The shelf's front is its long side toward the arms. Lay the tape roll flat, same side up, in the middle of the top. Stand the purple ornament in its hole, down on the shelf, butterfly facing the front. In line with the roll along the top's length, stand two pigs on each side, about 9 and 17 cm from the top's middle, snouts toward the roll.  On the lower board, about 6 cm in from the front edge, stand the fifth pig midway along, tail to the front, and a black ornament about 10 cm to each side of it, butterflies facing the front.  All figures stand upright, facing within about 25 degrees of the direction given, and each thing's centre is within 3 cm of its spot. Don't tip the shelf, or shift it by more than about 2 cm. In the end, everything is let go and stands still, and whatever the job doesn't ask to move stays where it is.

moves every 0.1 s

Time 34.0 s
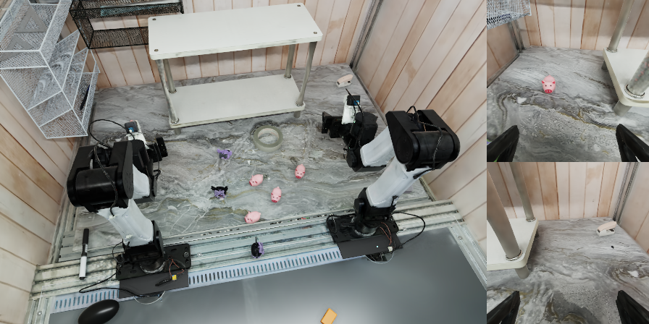C555 R580684431489523597599503510093 L418686406474526593596497528093

R492506494497492496500
R484513487494484491500
R476515476493474487500
R473512468494468484500
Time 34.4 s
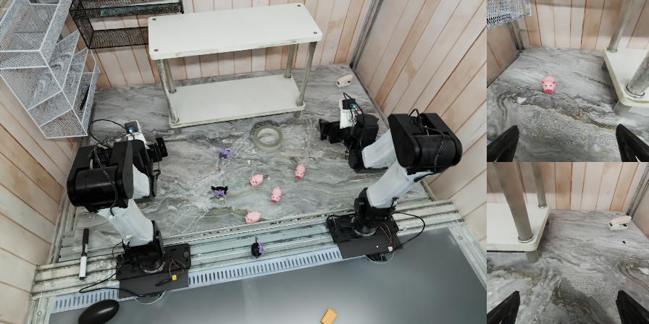C555 R577687426478529593597497524093 L418686406474526593596497528093

R472509461496463482500
R469510456497460481500
R468513451498458482500
R467516446499456483500
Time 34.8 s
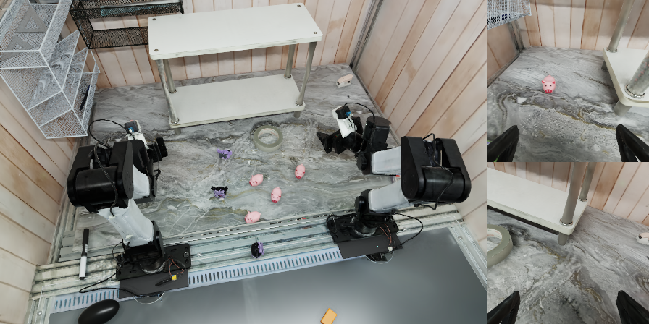C555 R572687415454535582582480554093 L418686406474526593596497528093

R468517445500457485494
R469515445501458487494
R470513447503461489491
R473508449504463491494
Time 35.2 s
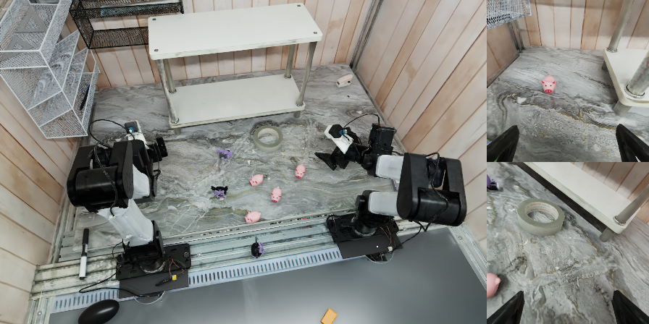C555 R566693401433543561553470579083 L418686406474526593596497528093

R475503455505466493492
R477499459506468494495
R479499465504472497492
R480499469501476499495
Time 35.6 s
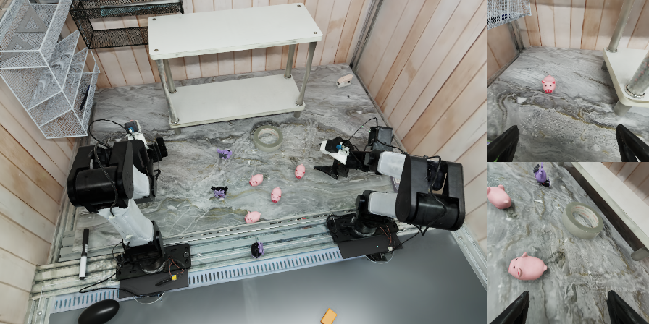C555 R561695390423546543527463589074 L418686406474526593596497528093

R480501478495479502500
R479503485491481503500
R476509492485482505500
R474514494481483505500
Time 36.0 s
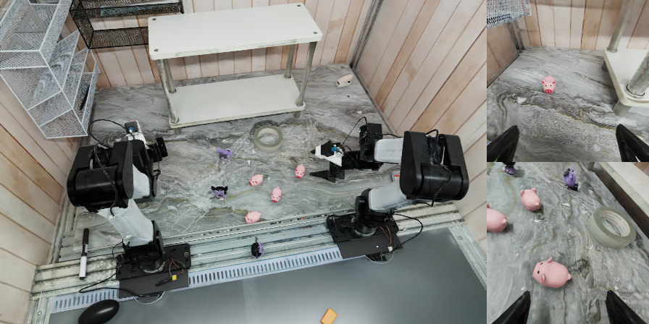C555 R556699387417550522510474596073 L418686406474526593596497528093

R475516495480485505500
R477516495481487505500
R482511494485490504500
R485508494488492504500
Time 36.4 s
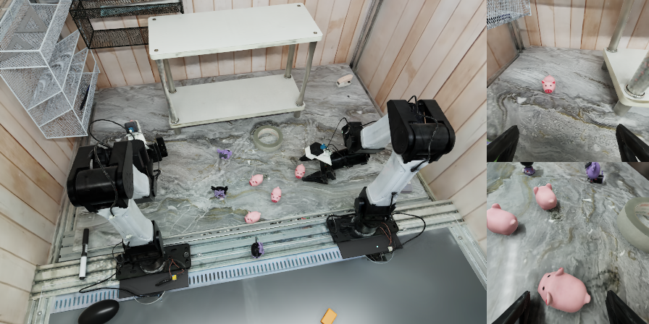C555 R550706386415552502498493600073 L418686406474526593596497528093

R488502494491494504500
R490500494493496504500
R494499494494497503500
R496499494495498502500
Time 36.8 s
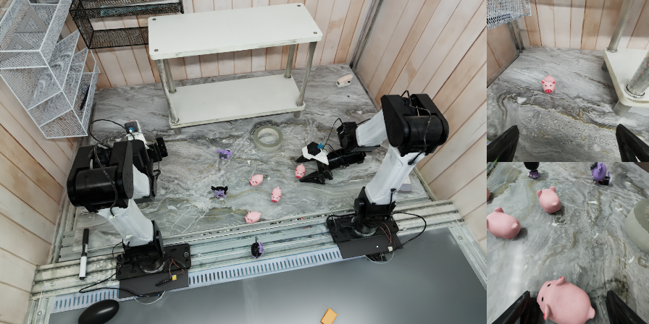C555 R548707386413550497495496600073 L418686406474526593596497528093

R497499495495498502500
R497498495496498501500
R498498495496498501500
R498498495496498501500
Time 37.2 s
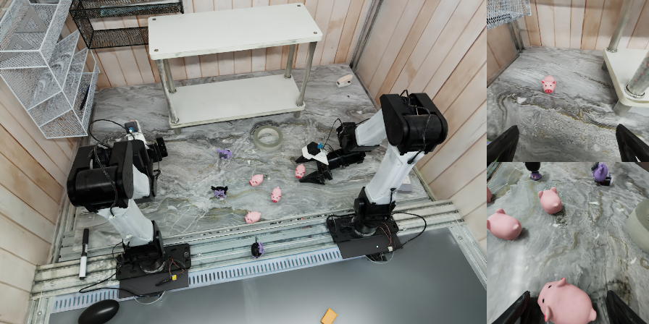C555 R547707385413550496494498600073 L418686406474526593596497528093

R498498496497499501500
R498498497
R499498498
R499498499
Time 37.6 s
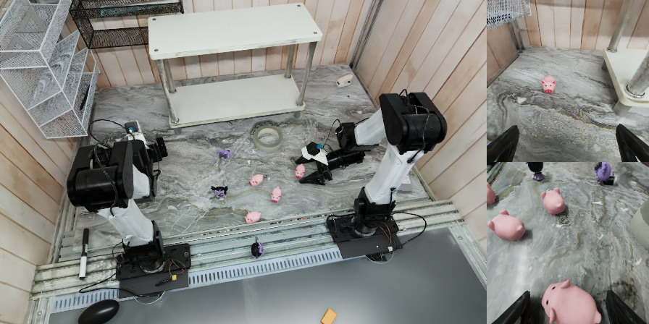C555 R547707384413550494493500600073 L418686406474526593596497528093

R500498500
R500498500
R499498501
R499498501
R500498501
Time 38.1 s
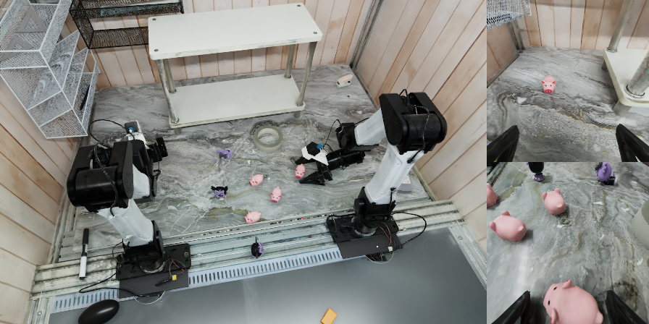C555 R547707384413549494493500600073 L418686406474526593596497528093

hold
hold
hold
hold
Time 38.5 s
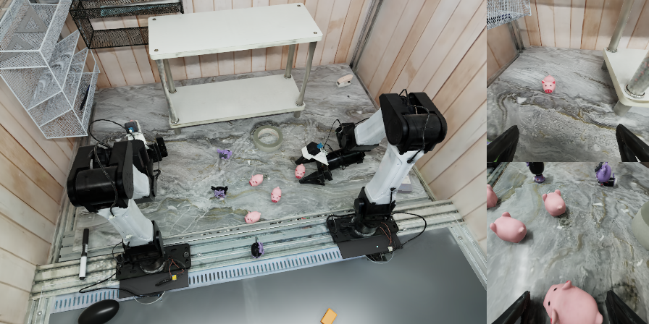C555 R547707384413549494493500600073 L418686406474526593596497528093

R500500501500500500460
R500500501500500500460
R500500501500500500476
R500500501500500500492
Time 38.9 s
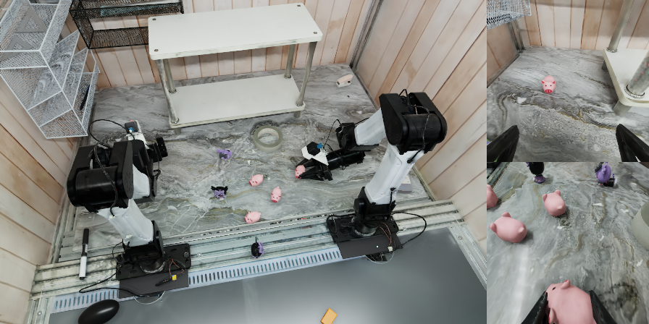C555 R547707384413549494493500600038 L418686406474526593596497528093

R500500501500500500492
R500500501500500500493
R500496501503500500480 L499509501494500499500
R500492500505500500490 L499518502488500498500
R500484500510500500490 L496519507484500496500
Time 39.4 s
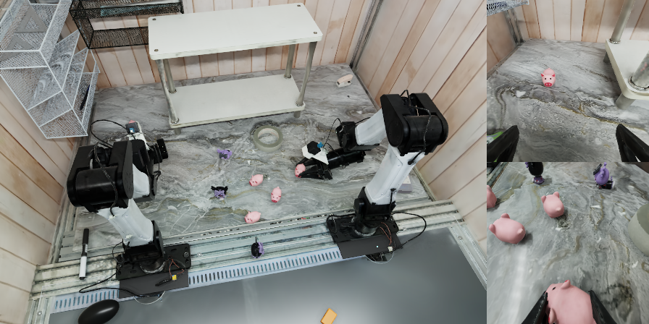C555 R547705385413549496493497600037 L418690406474533591596498528093

R500479499513500500490 L494514513482500496500
R501474496514501500490 L491507517481500495500
R501472495513503500490 L488504517479500495500
R500466501507506499490 L488504516477500494500
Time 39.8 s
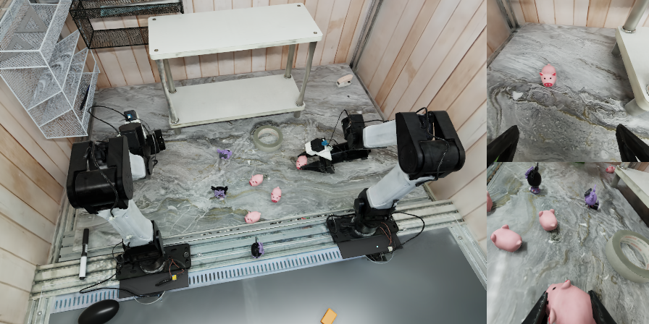C555 R547695387412547506494477597037 L415690414475547584596499529093

R499462508501509498490 L489506513476500493500
R496451520496511497490 L490508510473500492492
R493440531494513496490 L490513507471500492492
R492432537494516496490 L490513505469500491486
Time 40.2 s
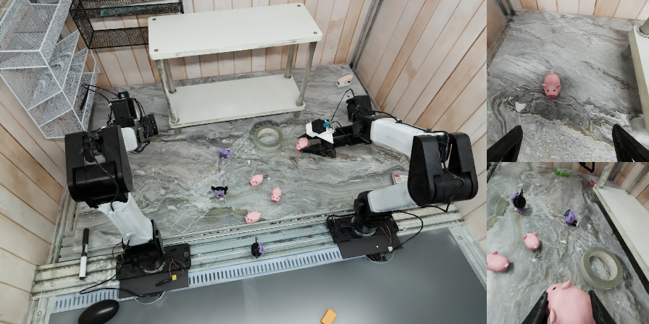C555 R544676393413546514501473596037 L410687422477564573595499531084

R492431537492519497490 L490512503469500491490
R492433536491521497490 L490510502469500491486
R492433538491523498490 L491509500469500491491
R491433541492525498490 L491509498470501491486
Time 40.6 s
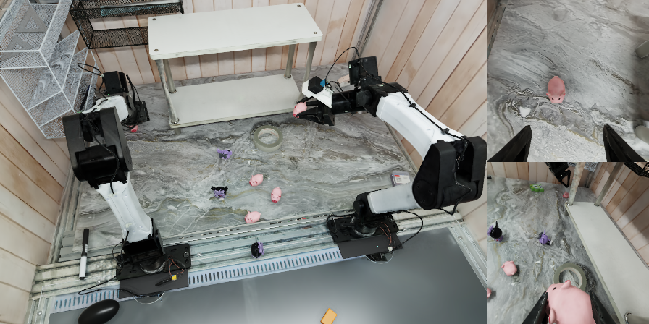C555 R540650404415547526515475596037 L406685429481581556595500532066

R491437544491526499490 L492508497471501491490
R491440547490528500490 L492508496473501492494
R492440550491530502490 L493507496474500492500
R491442553492531503490 L494507495477500493500
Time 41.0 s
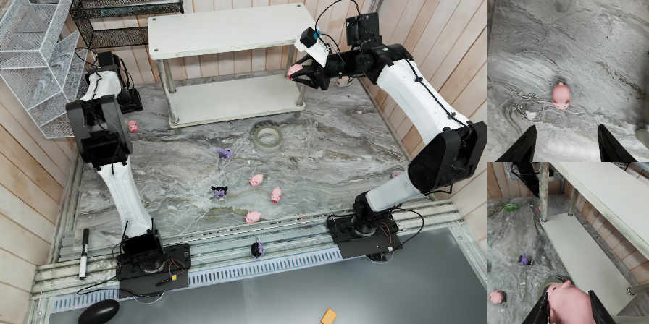C555 R534627417421547540535480592037 L402684435485591539595502532058

R490443556493531505490 L494507495480500493500
R488452562494531506490 L494511493483500494500
R488460565494532507490 L494514494486500495500
R487472570495532508490 L496518494489500495500
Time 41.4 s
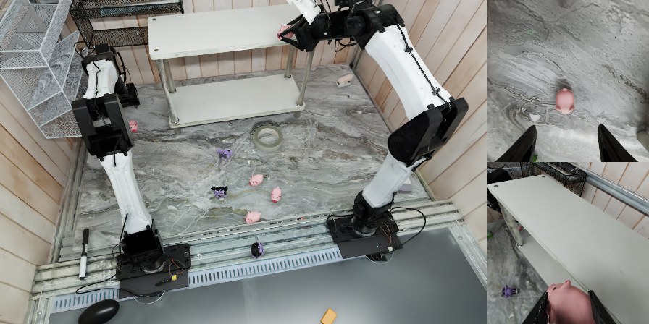C555 R526609434430544556557487581037 L399686438488595528594502533058

R487477573496533510490 L497519497491500496500
R488486573498531511490 L499514496494501497500
R488491571499530512490 L499508496496501498500
R490501558499524510490 L500504494497501498500
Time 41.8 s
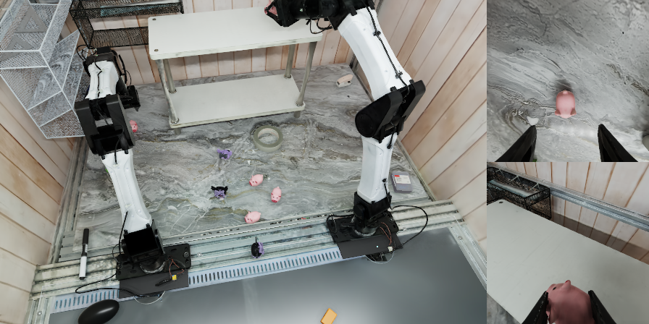C555 R519605454441541570575496566037 L399689439489596524595502532058

R490507547500520508490 L499503494497500498500
R495520530497514503490 L499503494497500498500
R497526520496509499490 L499503494497500498500
R500526514496507498490 L499503496
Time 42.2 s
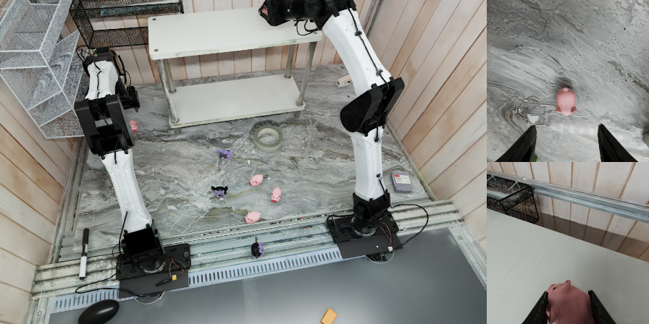C555 R516612461447544572581501559037 L398689437490597523595502532058

R500529512496506497490 L499502498
R500526511496506497490 L500503499
R501513509500505499490 L501502499
R501500509503505500490
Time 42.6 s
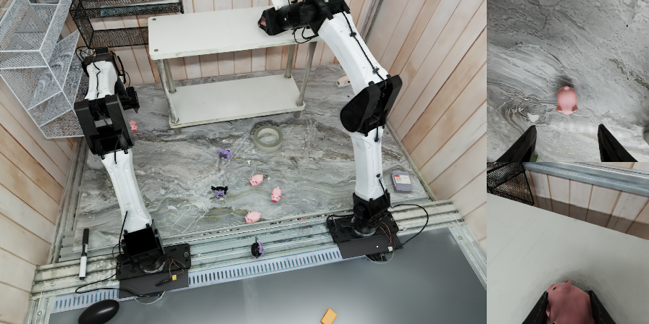C555 R516621462449552569581502559037 L398690437491597522595501532058

R500498509503505501490
R501495508504505501490
R501495508504505501490
R501495508504505501490
R501495508504505501490
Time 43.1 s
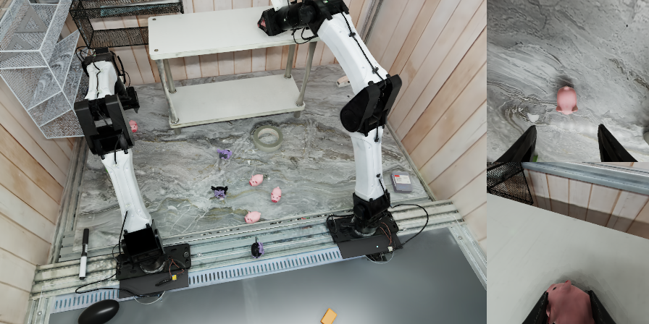C555 R516621462450552569582502558037 L398690437491597522595501532058

R501496507504504500490
R501496506503503500490
R501497504
R500497502
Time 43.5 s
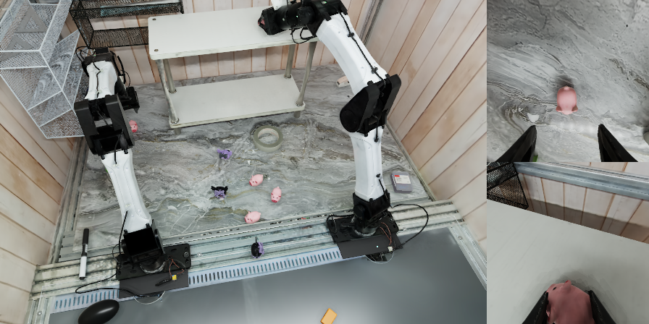C555 R516620464452550572584500555037 L398690437491597522595501532058

R500498501
hold
hold
hold
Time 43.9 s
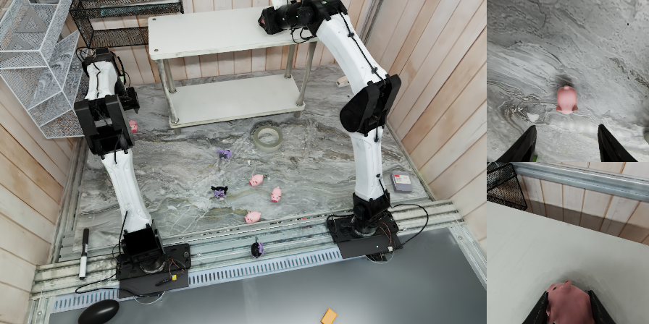C555 R516620464453550573584500555037 L398690437491597521595501532058

hold
hold
R499499500500499500519 L499508503499500500500
R499499500500499500519 L498517505498500499500
R499500500500500500533 L497531507496500499500
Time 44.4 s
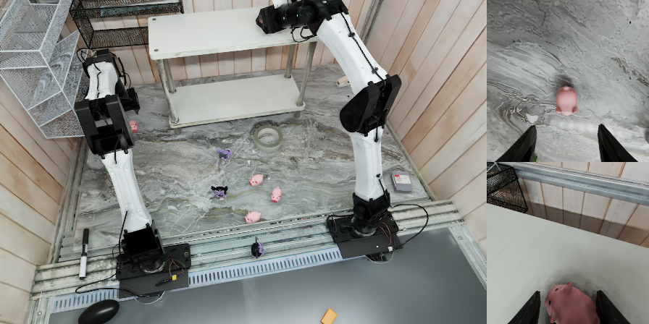C555 R516619464452548573584500555058 L398693437492598520595501532058

R499504500499500500519 L496541509494500498500
R499506500499500499510 L496537508495500498500
R499506501 L496528506497500499500
R499506501 L497516503
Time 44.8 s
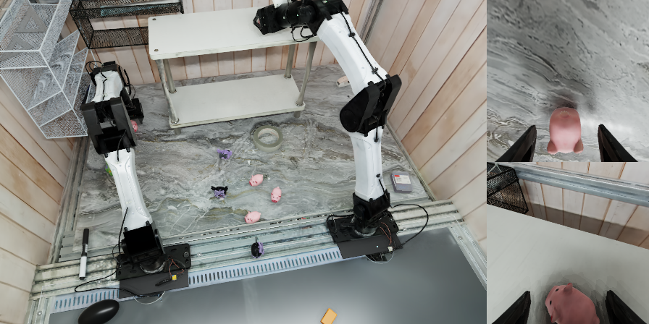C555 R516619464452548573584500555072 L398705438494599513595502532058

R499505500 L497508505500500500500
R500505500 L497506504
R500503500 L497505502
L498503501
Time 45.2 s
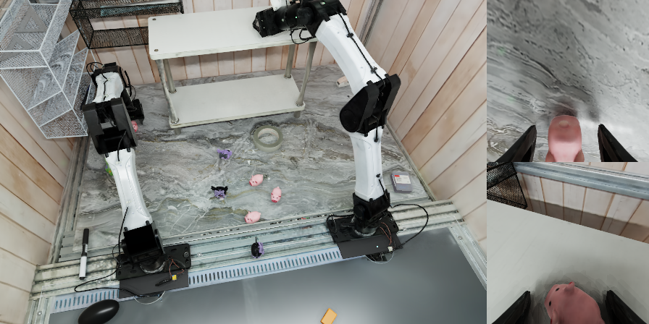C555 R516621464453550572584500555072 L398707439494599513595502532058

R501496500 L498500501
R501496500 L498500501
R501496500 L498500501
R501496500 L498501500
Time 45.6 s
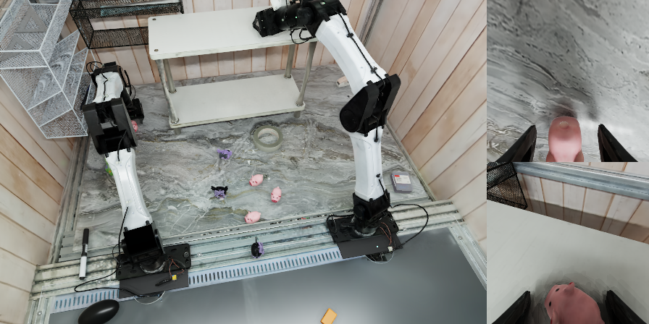C555 R516621464453550573584500555072 L398707439494599514595502532058

R501496499 L498501499
R501496500 L499502498
R501496500
R501497500
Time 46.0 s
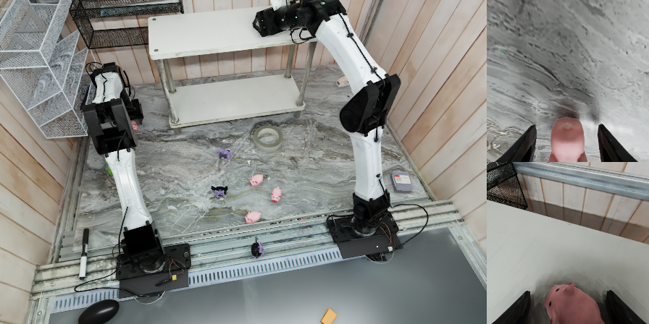C555 R516621464452550573584500555072 L397707439494599513595502532058

R501497500
R501498500
R500498500
R501498500
R501498500
hold
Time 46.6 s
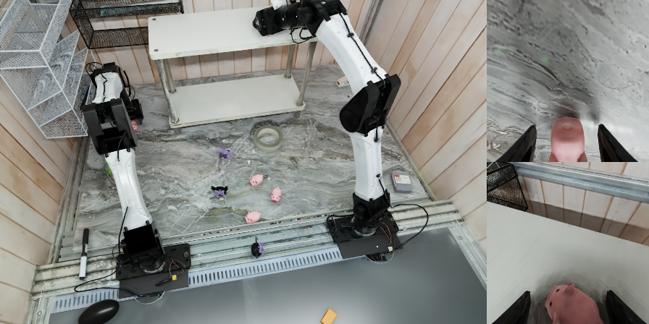C555 R516620464452549573584500555072 L397707439494599513595502532058

hold
L501500500500500500460
L501500500500500500460
L501500500500500500479
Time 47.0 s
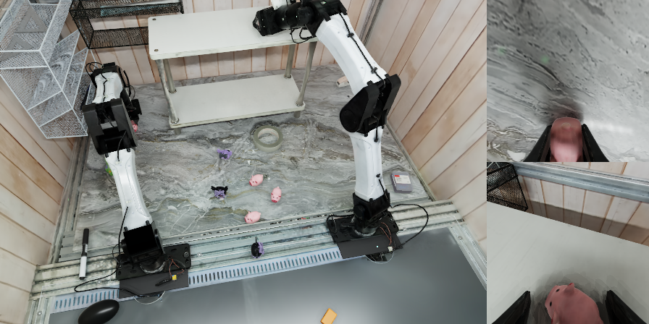C555 R516620464452549573584500555072 L397707439494599513595502532027

L500500500500500500492
L500500500500500500492
L501500500500500500492
R502497495 L500493500
R505493492 L500487500502500501490
R510486484501500501500 L500474501505499501490
R515479477 L500463502508499502490
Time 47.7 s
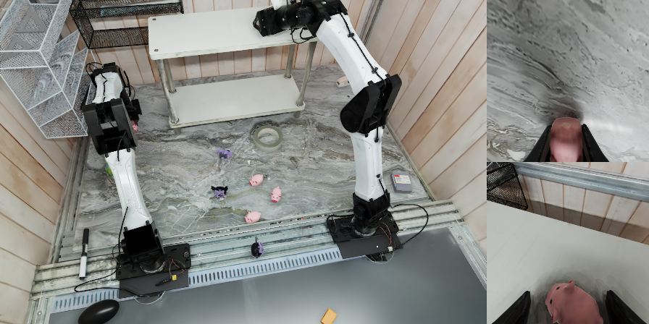C555 R516620463453550572584500555072 L397707438494599513595502532027

R519466463504497502500 L502451502511496502490
R519455455508495502500 L503441504514493502490
R518463445508488500500 L511444499515489500490
R515471442510483499500 L518453492513485498490
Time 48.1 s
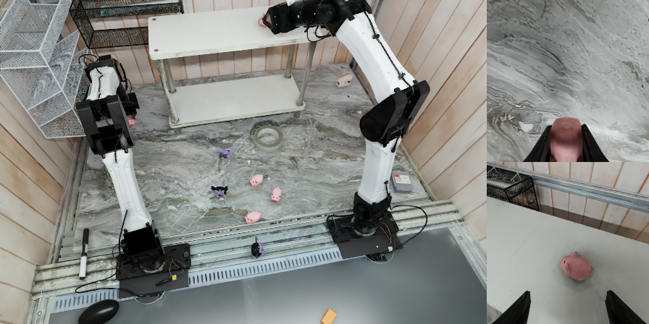C555 R523609449448545572581498559072 L398696436493598519592500538026

R512493439509478497500 L529466477511482495490
R510510438508475495500 L537472471511479493490
R507525439508472495500 L544475463511477493490
R505531441509471496500 L545473462513474493490
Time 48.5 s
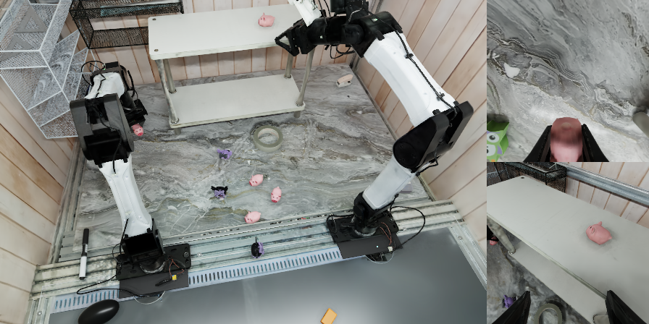C555 R529613429435545562566492575072 L410693420495598518583494555026

R504541443510470497500 L547477458514471495490
R503545444512469498500 L549482454513469496490
R502553447512468499500 L554490454511470497490
R502557448512468500500 L555495455509472499490
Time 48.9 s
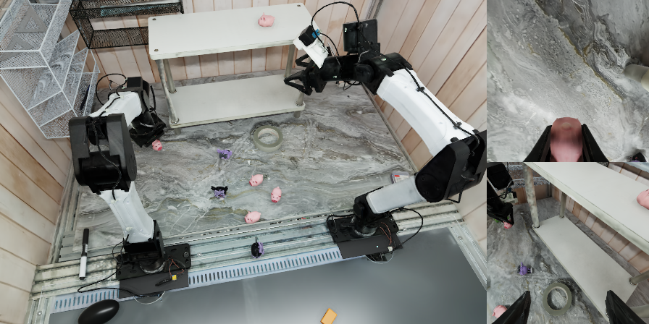C555 R533631412423545545544485589072 L430691401495597522568487572026

R501560449512469501495 L547502466506478500490
R501562449512469503495 L537507474504483501490
R501562450512470504500 L520518488498488503490
R501563451513471505500 L508529494493492504490
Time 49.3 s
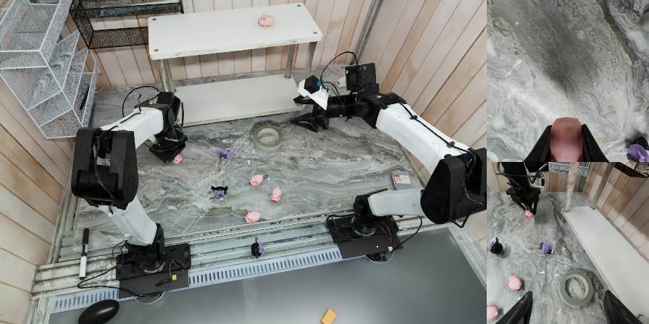C555 R536654398413542527520480596068 L444696392493598519561489579026

R500564451513472506500 L500531500491495505490
R500564451513473506500 L497532501491497505490
R500564451512475506500 L496519504495497504490
R500565451511476506500 L497509507498498504490
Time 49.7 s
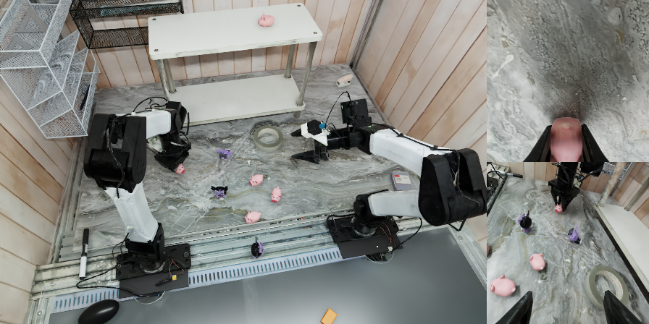C555 R538677385408539509498473596068 L444707390491599506559500581026

R498562450504478505500 L497500508501498503490
R496556451498479504500 L497497507502498503490
R487542456491479502500 L497496506503499503490
R479534460485478500500 L497496505503499503490
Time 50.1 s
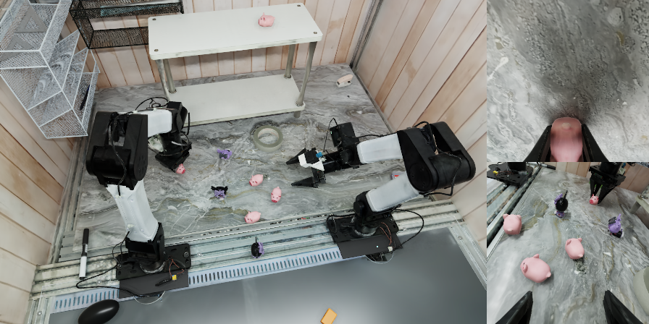C555 R536696373409540489479479595068 L444708391491599506558501581026

R474527464483478499500 L497496505503499503490
R473522472483479498500 L497496505502499503490
R477515478487483499500 L497496505502499503490
R483512479488487499500 L498496504
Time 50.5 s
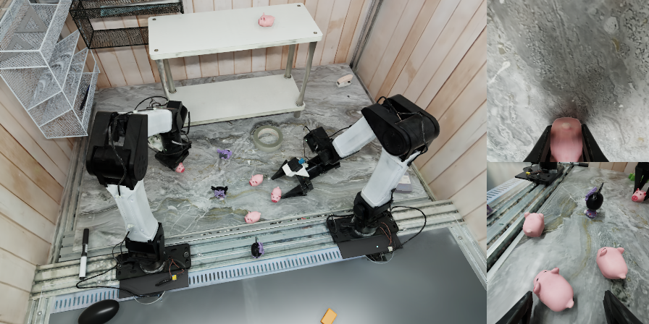C555 R528704367415541466459491591068 L443707392489599507558501582026

R492508479489491500500 L499498502
R496506480489494500500
R499502484491496500500
R501500485492497501500
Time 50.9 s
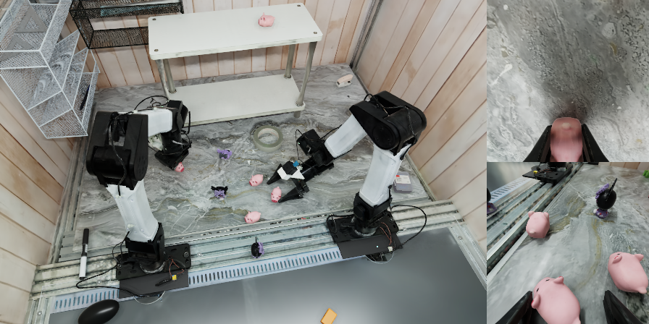C555 R525707365418541461455494589068 L443707392487599507557501582026

R502498487492498501500
R503499487492498501500
R503499486492498500500
R503499486492498500500
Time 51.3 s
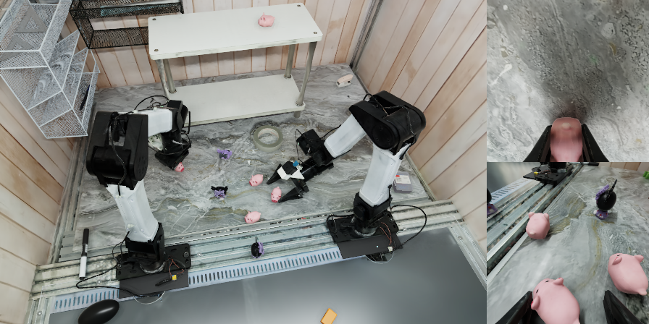C555 R525706365418540460454495589068 L443707392487599507557501582026

R503499487493498500500
R503500490494499500500
R503500492496499499500
R502501495
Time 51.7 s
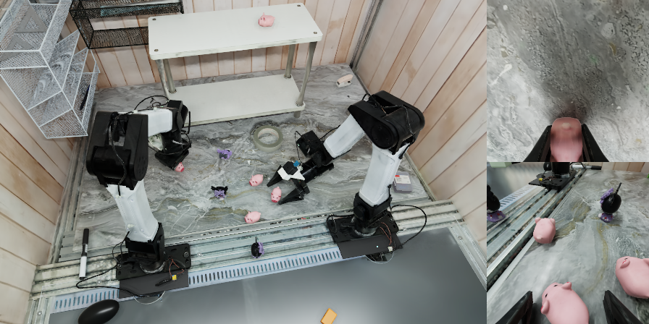C555 R526706363418538457453499588068 L443707392487599507557501582026

R502501496
R501501498
hold
hold
